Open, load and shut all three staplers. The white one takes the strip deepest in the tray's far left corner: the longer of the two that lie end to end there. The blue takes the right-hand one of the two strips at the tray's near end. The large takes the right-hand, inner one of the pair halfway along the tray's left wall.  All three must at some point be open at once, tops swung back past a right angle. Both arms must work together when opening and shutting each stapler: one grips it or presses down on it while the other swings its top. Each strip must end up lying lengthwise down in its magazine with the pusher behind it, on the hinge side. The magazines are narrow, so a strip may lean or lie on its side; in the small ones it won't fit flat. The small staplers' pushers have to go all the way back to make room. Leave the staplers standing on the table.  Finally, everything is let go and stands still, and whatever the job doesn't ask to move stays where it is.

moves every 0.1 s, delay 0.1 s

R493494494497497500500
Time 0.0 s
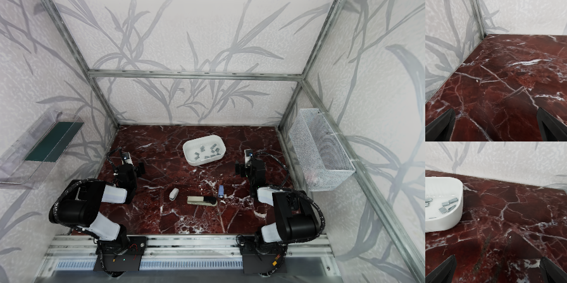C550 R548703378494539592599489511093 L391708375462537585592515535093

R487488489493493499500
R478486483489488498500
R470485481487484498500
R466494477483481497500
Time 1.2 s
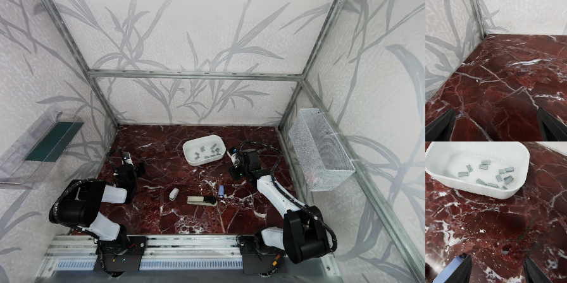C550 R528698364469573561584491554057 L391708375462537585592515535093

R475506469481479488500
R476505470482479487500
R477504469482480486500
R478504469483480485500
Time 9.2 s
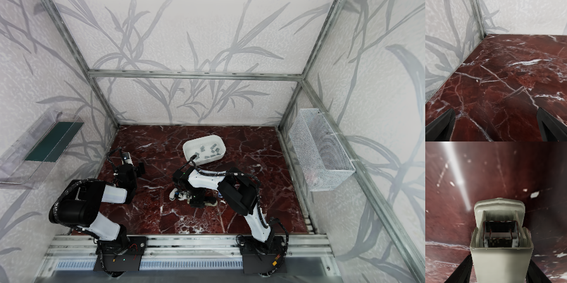C550 R489726331516599501507498600055 L391708375462537585592515535093

R499501499499500500488
R499501499499500500488
R499501499499500500488
R499501499499500500488
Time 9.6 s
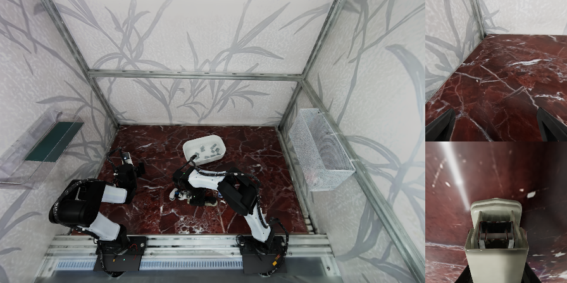C550 R489726331516599502507497600040 L391708375462537585592515535093

R499501499499500500488
R499501499499500500488
R499501498499500500494
R499501499499500500494
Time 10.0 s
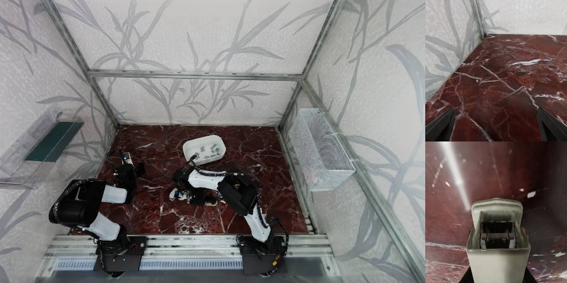C550 R489726331516599502507497600036 L391708375462537585592515535093

R499501499499500500494
R499501499499500500504
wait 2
R499486499 L511494495500503500500
R500472499 L522488491500507499500
R501460499499502500500 L534487485499511499500
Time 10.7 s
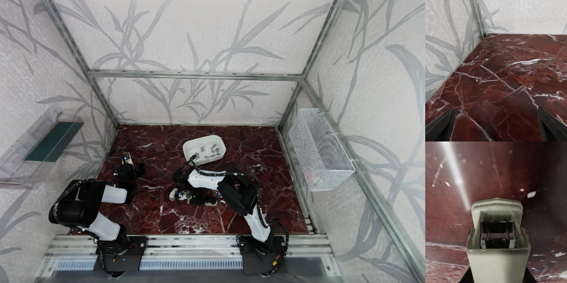C550 R489726331517599502507497600036 L391708375462538584592516535093

R501451500500503501500 L540490483499514498500
R503446499501504502500 L542500481497515498500
R505454498501503502500 L528507485496510499500
R507459498501508502500 L529506485496511499500
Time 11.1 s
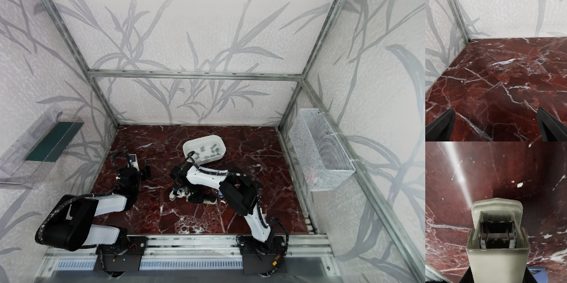C550 R488720331518598500508499600036 L403703371474536589596514522093

R508465499501513502500 L532503484497513498500
R507468500501517502500 L539501482498516498500
R508468500502519503500 L542501482498517497500
R509467501503521504500 L542504482497518498500
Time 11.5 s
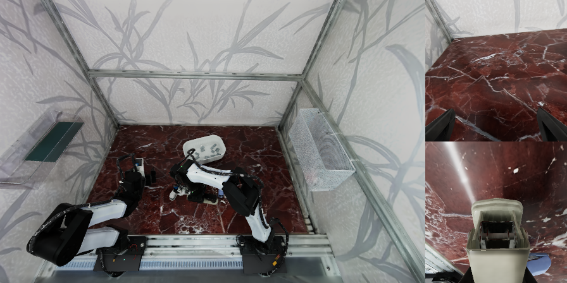C550 R490714330520598497518499598036 L415704365488539591599514507093

R510468501503520504500 L537504483497516498500
R511469501503521504500 L538504482497517498463
R513472500502522503500 L540503481497518498463
R513474499502520503500 L536503482497517498481
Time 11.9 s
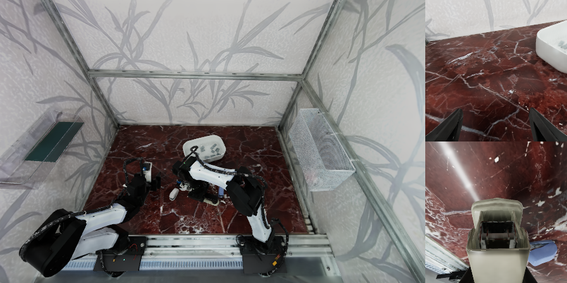C550 R492711330519598495536498593036 L427705360506541591599513488066

R514477498502520503500 L536502481497517498500
R516478497502521503500 L537503479497518499500
R515480496501519502500 L534503480497517499500
R515482497501521502500 L534503477497518499500
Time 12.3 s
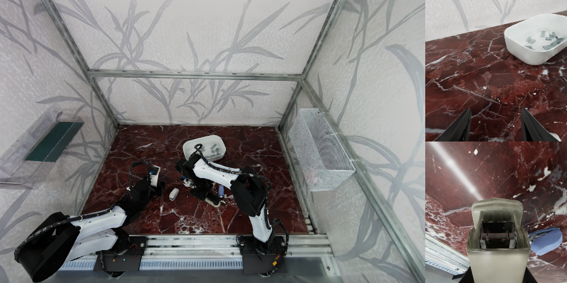C550 R495709330518598493552497585036 L439705354523542588595511470057

R515484497501522503500 L534503475497519499500
R514484497501520503500 L531502477497517500500
R513484498502520503500 L532502475497518500500
R511485499503521504500 L533502472497519500500
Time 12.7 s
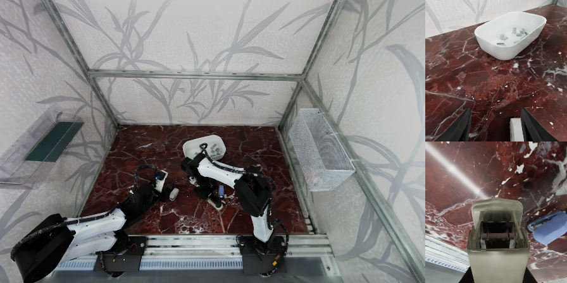C550 R499708329517598489567496574036 L449706347538544581588509454057

R511486498503519504500 L530500475498518500500
R511487499503520504500 L530499473498518500500
R510487500503521504500 L530499470498519500500
R508488501503520504500 L529498471499518500500
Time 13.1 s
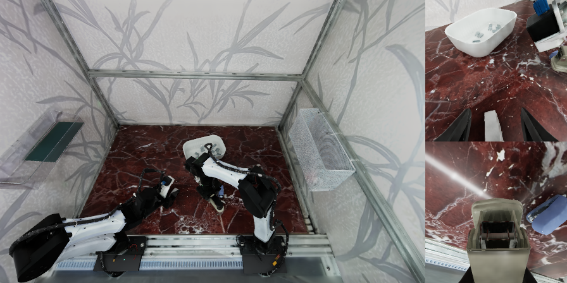C550 R502708328516598487578495563036 L457707341550547573580507441057

R508488500503520504500 L529497470499519500500
R508489500503521504500 L530497469499519500500
R508489500503519504500 L529496470499518500500
R508489500503520504500 L530495469499518499500
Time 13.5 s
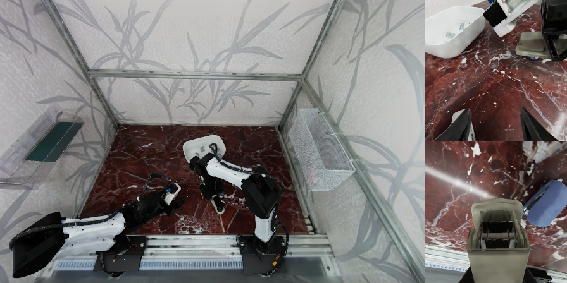C550 R505709328514598485589494546036 L466708329563549560566505425057

R508489501503521504500 L532494469499518499500
R507489500503520504500 L533492470499518499500
R507489500503520504500 L535489470500518498500
R507490500503519505500 L536487471500517497500
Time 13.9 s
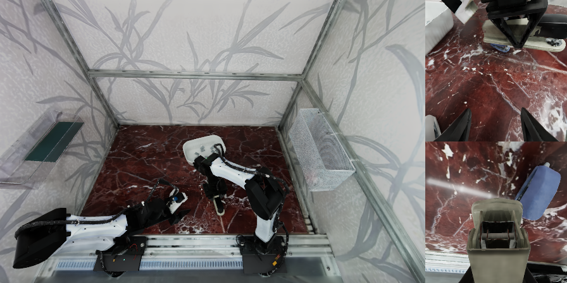C550 R508710327512598483595493529036 L474710319572552546552504415057

R506490500503518505500 L534487471500516497500
R505490501503515504500 L530485478501513496500
R503489502503513504500 L527482483501511495500
R502490502503512504500 L525483486501509495500
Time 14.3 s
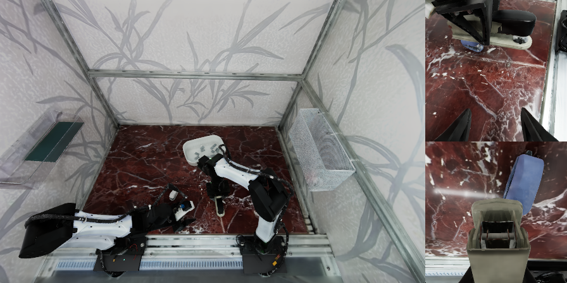C550 R510710327510598482599493514036 L481712310576555534539503408057

R503490501503511504500 L524483487502508495500
R503489501503510504500 L522484489502507494500
R502489501503509504500 L520483491502506494500
R502489501503508505500 L519483493502506494500
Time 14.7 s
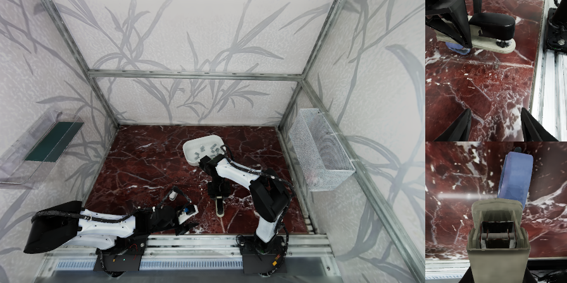C550 R511711327509598482600492506036 L484712306578556528533502406057

R502489501503507505500 L519481493502506494500
R502489501503507504500 L519482493501506494500
R501489501503507504500 L519483492501506494500
R501489502503506504500 L517483494501505494500
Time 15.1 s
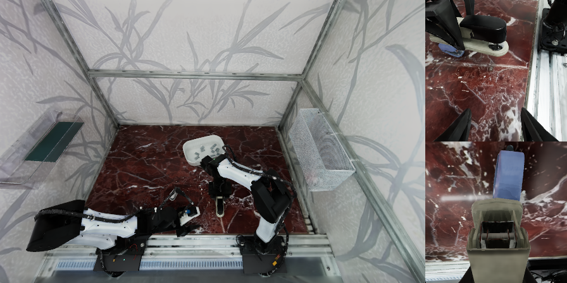C550 R511711327507598482600493501036 L486712304579556526530502404057

R501488501503504504500 L515483496502504494500
R500488502503503504500 L513482498502503494500
R500488501503502504500 L513483498502503494500
R500488501503502504500 L512483499502502494500
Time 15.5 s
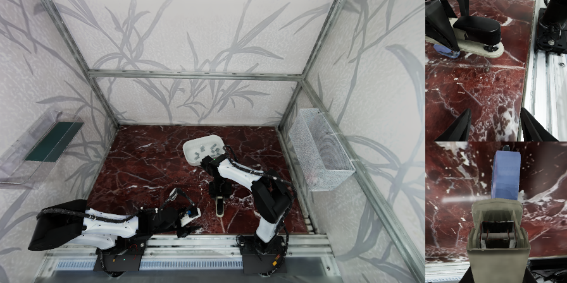C550 R511711327507598482600492498036 L487712303579556524528502404057

R500488501503502504500 L512483499502502494500
R500488501503502504500 L512483499502502495500
R500488501503502504500 L512484499502502495500
R500488501503502504500 L512484500502502495500
R500490501502502504500 L511484500502502495500
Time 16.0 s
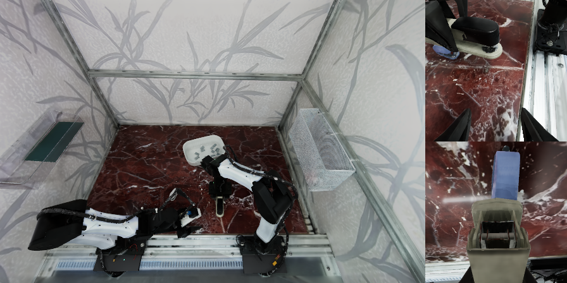C550 R511710327506598483600494498036 L487712303580556524528502404057

R501494501 L511484500502502495500
R501499499 L511484500502502495500
L511484500502502495500
L511484500502502495500
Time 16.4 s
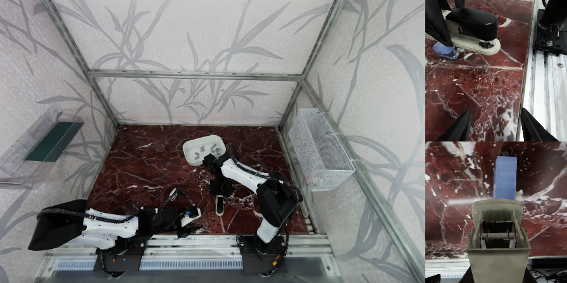C550 R511708327503599485600497496036 L488712303580556524527502404057

L510486500501502495500
L506491499501501497500
L503495499
L502497499
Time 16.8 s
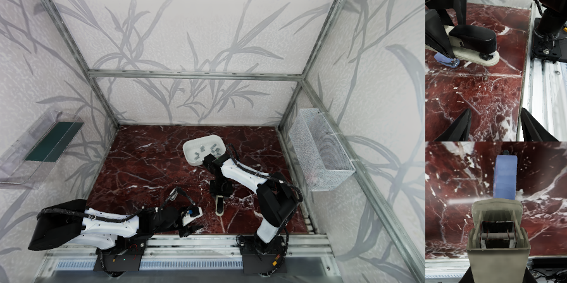C550 R511708327503599484600497496036 L490709303582553524527502404057

L501497500
L501498500
L501498500
L501498500
L501498501
L501498501
L501498501
hold
R504502500500508500500 L506502495500502499500
R508504500500515500500 L511507489500504499500
R511505500500522500500 L510506490500504500500
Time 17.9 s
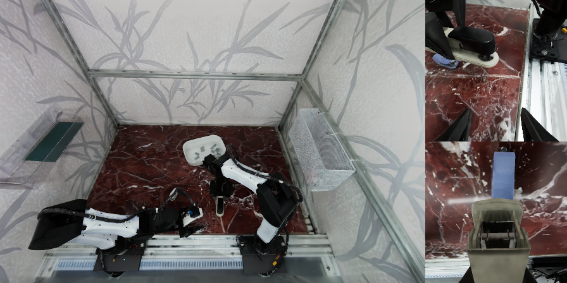C550 R512709326503598483600496493036 L491709302582553522525502403057

R509503502502525501500 L506502494
R507503504503527501500 L504495500
R506503504503527502500 L503495500
R506504505503528502500 L502497500
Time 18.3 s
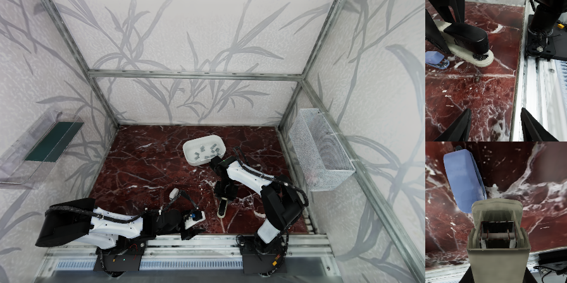C550 R517711325501598481595494470036 L492711300582553520523502403057

R506505505503528502500 L501498500
R506505506503528501500 L501498500
R506505506503528501500
R507505506504528502500
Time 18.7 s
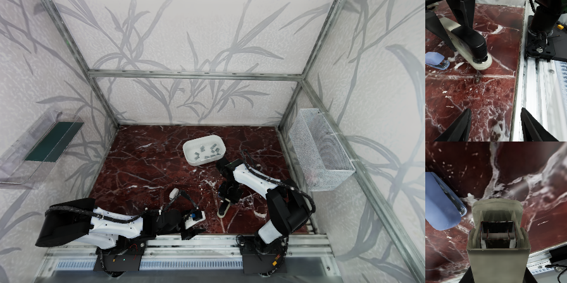C550 R521713324497598482583493445036 L493710300582553520523502403057

R507505506504528502500
R507505506504528502500
R507506508503527501500
R507507508503527501500
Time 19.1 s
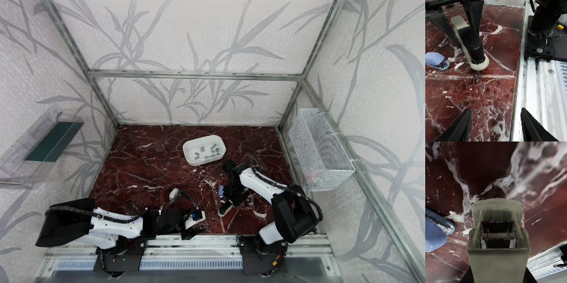C550 R525715323493599485565493425036 L493710300582553520523502403057

R508508507503528501500
R509508507504528502500
R509508507504528502500
R506511509504523502500
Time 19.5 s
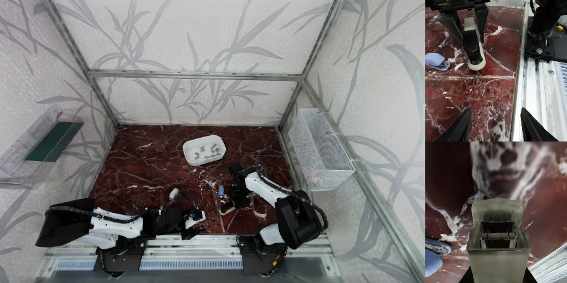C550 R529718322490599487542492410036 L493710300583553520523502403057

R502513510504517501500
R500513511504512501500
R498508512504507501500
R498506512504505501500
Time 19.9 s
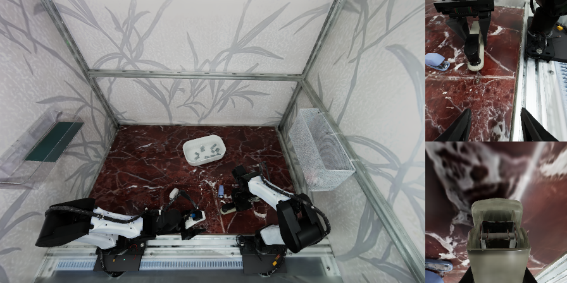C550 R531721321488599489527493404036 L493710300583553520523502403057

R497506511504503501500
R498508508503502501500
R498510507
R498511508
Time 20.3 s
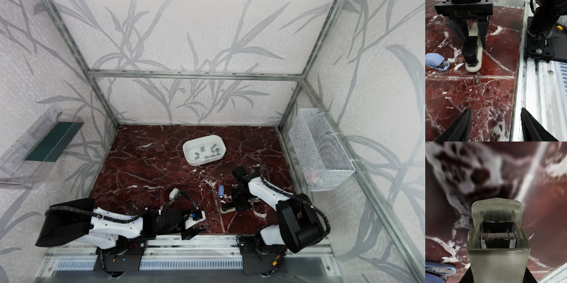C550 R531722322487599491524494403036 L493710300583553520522502403057

R498511508
R498508509
R498505509
R497503509
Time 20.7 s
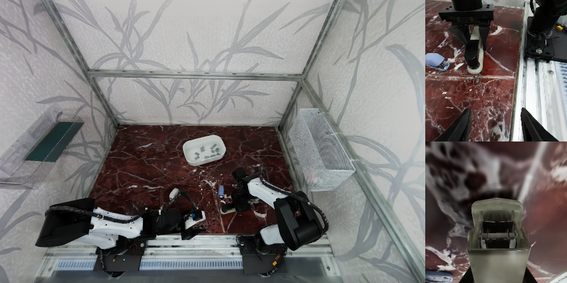C550 R531725322487599491524494403036 L493710300583553520522502403057

R497503508
R498503507
R498503507
R498503506
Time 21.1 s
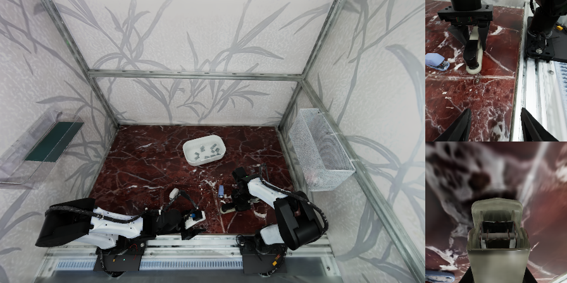C550 R531725322487599492524495403036 L493710300583553520522502403057

R498503506
R498503506
R498503506
R498503506
R498502505
R499501504
R499500503
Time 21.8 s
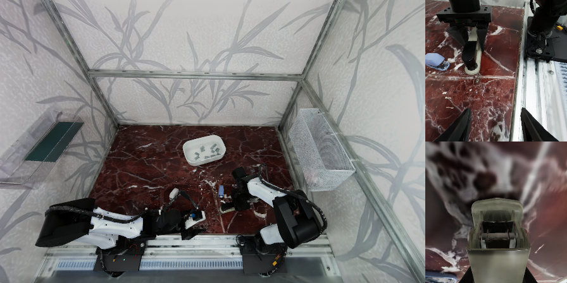C550 R531726323487599492524496403036 L493710300583553520522502403057

hold
hold
hold
R500500501500500500521
R500500501500500500521
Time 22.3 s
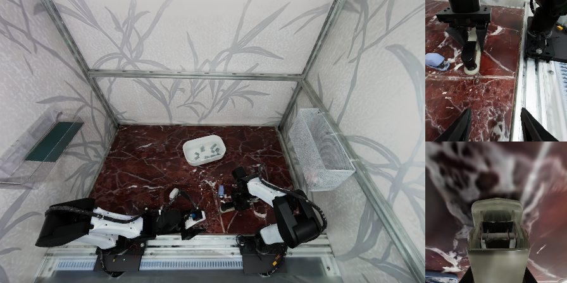C550 R531726324486599493523496403039 L493710300583553520522502403057

R500500501500500500513
hold
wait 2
R498492501500500500500 L502497508
R494484500500500502500 L504494515
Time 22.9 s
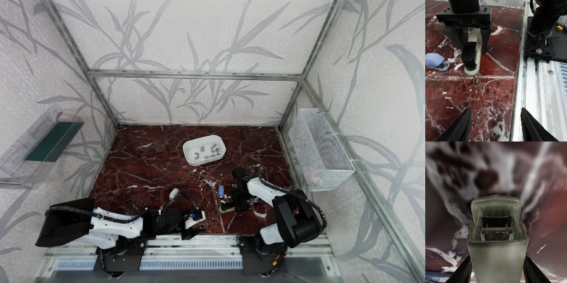C550 R531726324486599492523496403055 L493710300583553520522502403057

R487482498499500505500 L507501527
R482482496499500507500 L507513533
R480485493498499507500 L506524531499502503500
R481488492498499507500 L508525523499503502500
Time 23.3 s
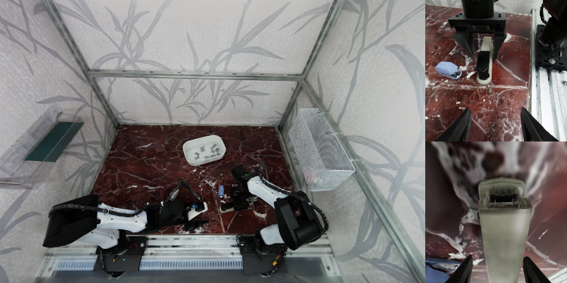C550 R528722324482598492523496403055 L495709309583551522525502403057

R483489494499500506500 L511516516500504500500
R485490495500500505500 L513510513500504498500
R487491496500500504500 L511508512500503498500
R490492498500500503500 L506508508
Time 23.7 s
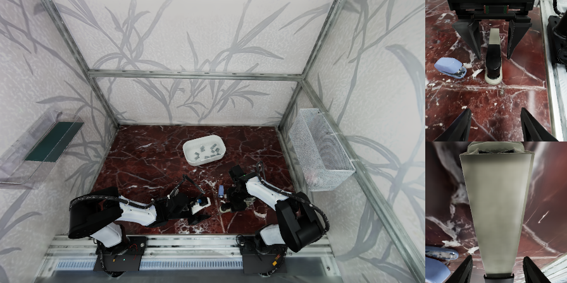C550 R524721322477597490523495403055 L498715316583553521523501403057

R493493500 L505510504
R494493500 L505511501
R495494500 L505512502
R496495499 L505513502
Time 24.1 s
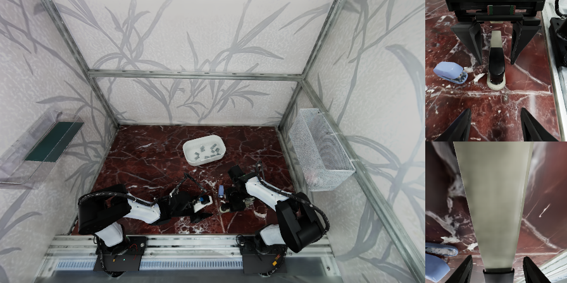C550 R522720322476597490522495403055 L501716317583551520522501403057

R496495500 L505512502
R496495500 L505512501
R496495500 L502510500
R496495500 L500509499
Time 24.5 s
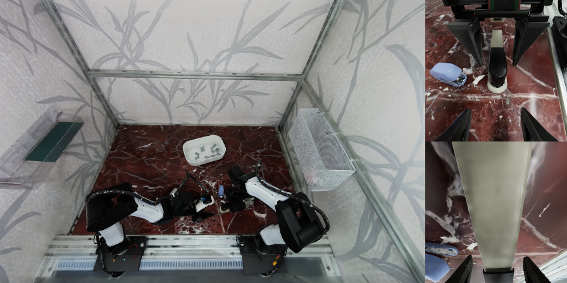C550 R522720322476597490522495403055 L503718318584551520522501403057

R496495500 L499508499
R497495500 L498509499
R498496500 L498509499
R499498499 L498510499
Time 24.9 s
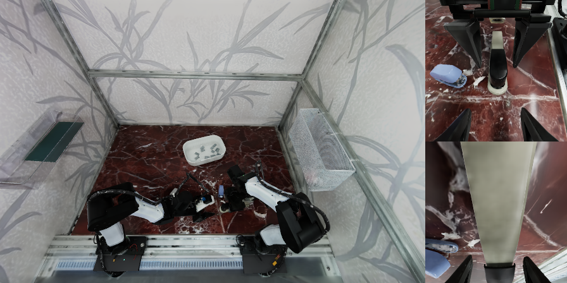C550 R522719322476596490523496403055 L503718318584550520522501403057

L498510499
L498510499
L498509499
L498509498
L498509498
L498509498
L498509499
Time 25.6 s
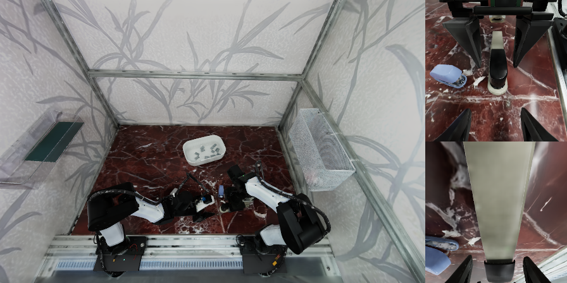C550 R521719322475596490523496403055 L503718318584550520522501403057

L498509499
L498508499
L498507499
L498507498
L498506499
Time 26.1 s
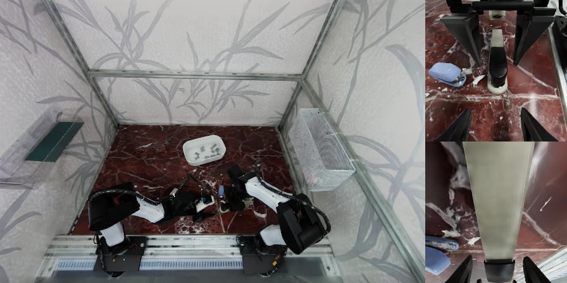C550 R521719322475596490523496403055 L503719318584551520522501403057

L499505499
L499505499
L499505499
L499504499
L499504499
L499503499
L499503499
L499503499
R502501500 L504506500
R503502500 L510509501
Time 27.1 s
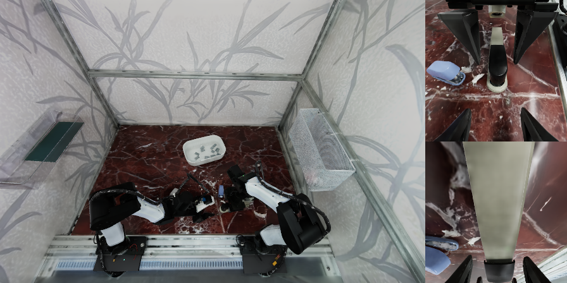C550 R521719322475596490523496403055 L503719318583552519522501402057

R503502500 L515512502
R503502500 L516511503
R503502499 L517511502
R503502499 L516510503
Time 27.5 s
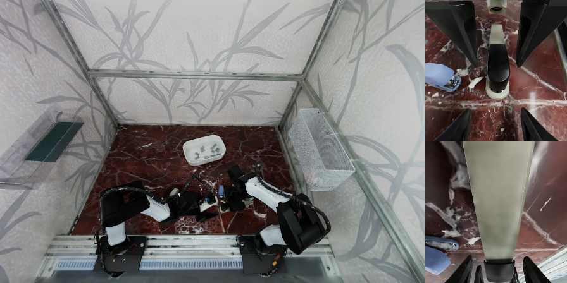C550 R521719322475596490523496403055 L507723319583552518521501402057

R503502499 L510507503
R503502499 L508507504
R503502499 L508507504
R502501500 L509509503
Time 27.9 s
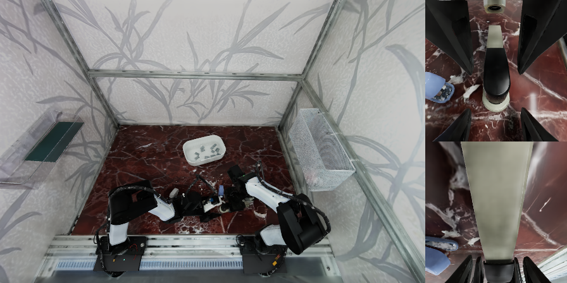C550 R522719322475596490523496403055 L511725320584552518520501402057

L506507502
L504506502
L505506503
L506508503
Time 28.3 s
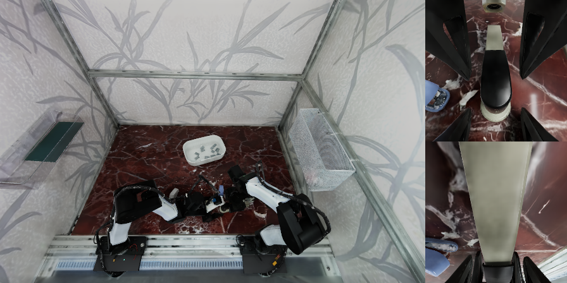C550 R522719322475596490523496403055 L514726320584552518520501402057

L506509502
L504508502
L501508501499497502500
L498508501499497502500
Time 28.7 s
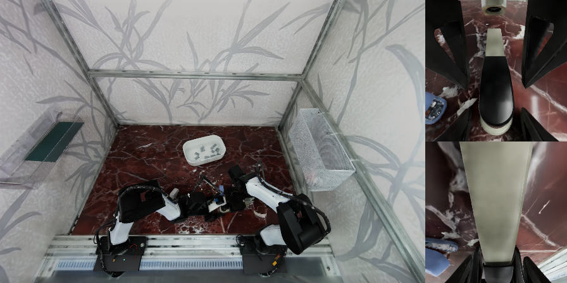C550 R522719322475596490523496403055 L517727321584550518520502402057

L497508500499497502500
L497508500499498502500
L496508500499498503500
L496508500498498503500
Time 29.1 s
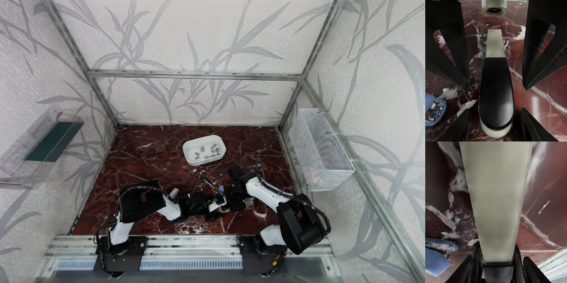C550 R522719322475596490523496403055 L517727321585550518520502402057

L496508500498498503500
L496508500498498503500
L496508500498498503500
L496508500498498503500
L496508500498498503500
L496507500499498503500
L496507500499498503500
L496507500499498503500
L496507500499499503500
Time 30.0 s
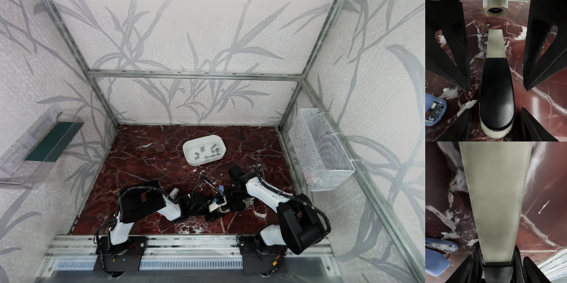C550 R522719322475596490523496403055 L517727321584550519521502402057

L496507500
L496507500
L496507500
L496507500
L496507500
L496507500
L496507499
L496507499
L496507499
L496507499
R500500500500500500492 L496507499499499502492
R500500500500500500492 L496507499499499502492
R500500500500500500484 L497507498498500502484
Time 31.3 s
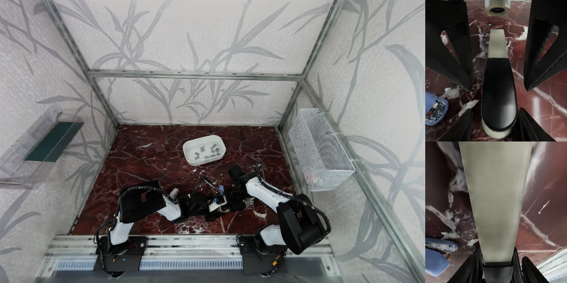C550 R522719322475596490523496403050 L517727322584550521523502403051

R500500500500500500484 L497507497498501502484
R500500500500500500484 L497507496498501502484
R500500499500500500484 L497507496498502502484
R500500497499499500484 L497507496498502502492
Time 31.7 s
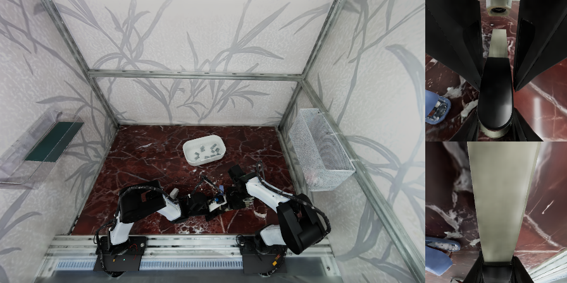C550 R522719323475596492523498403029 L517727322584550522524502403037

R501501496498499500484 L497507496498502502492
R501501496498499500492 L498507494498502502492
R501500496498499500492 L497507494498502502490
R501500496498499500492 L497507495498502502490
